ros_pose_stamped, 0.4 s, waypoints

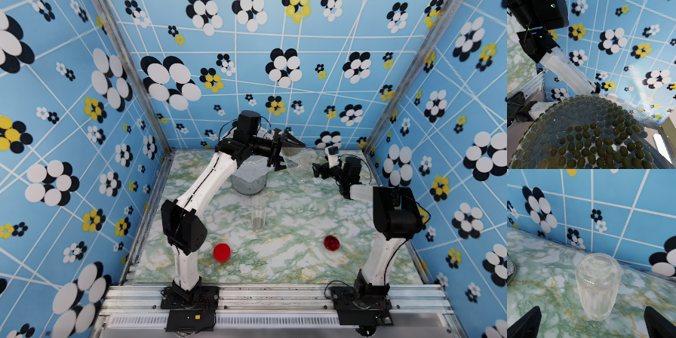R 542 -237 137, 86 45 -26, 46 -89 -2, 92. L 336 -61 400, -16 -98 -14, 15 -17 97, 74. Camera -118 77 881, 64 0 -77, 0 -100 0
right_pose: {position: {x: 0.5420, y: -0.2366, z: 0.1368}, orientation: {x: -0.773, y: -0.182, z: -0.589, w: 0.151}}
right_gripper: {position: 0.0919}
left_pose: {position: {x: 0.3363, y: -0.0614, z: 0.4000}, orientation: {x: 0.756, y: 0.006, z: -0.110, w: 0.645}}
left_gripper: {position: 0.0742}

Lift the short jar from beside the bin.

right_pose: {position: {x: 0.5687, y: -0.2342, z: 0.1599}, orientation: {x: -0.720, y: -0.186, z: -0.649, w: 0.162}}
right_gripper: {position: 0.0924}
left_pose: {position: {x: 0.3365, y: -0.0613, z: 0.3965}, orientation: {x: 0.758, y: 0.009, z: -0.115, w: 0.642}}
left_gripper: {position: 0.0334}
